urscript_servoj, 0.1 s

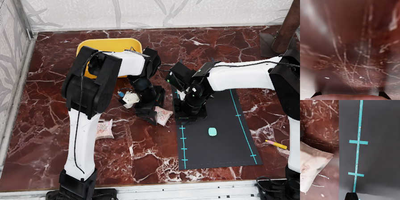R joints 49 111 73 -42 -3 46, 248 -10 25, 7 17 -98, 6 -98 -16, 0. L joints -29 115 74 -47 22 -97, 288 72 14, -15 -34 -93, 92 -40 0, 63. Camera -315 130 883, 61 -3 -79, -5 -100 0
servoj([0.8543, 1.9335, 1.2685, -0.7385, -0.0544, 0.8017]) # right
rq_move(254) # right
servoj([-0.5036, 2.0005, 1.2950, -0.8203, 0.3808, -1.6873]) # left
rq_move(82) # left

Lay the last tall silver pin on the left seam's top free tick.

servoj([0.8534, 1.9366, 1.2738, -0.7547, -0.0556, 0.7961]) # right
rq_move(255) # right
rq_move(141) # left
